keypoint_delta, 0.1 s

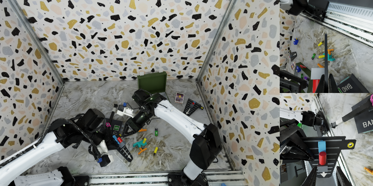R -67 646 287, -67 61 -41, 30 73 61, 34. L -111 656 230, 66 75 -6, -70 58 -41, 5. Camera 884, 0 77 64, 100 0 0

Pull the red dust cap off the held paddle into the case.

R501499500499501502497495496 L500500500503497502497503498
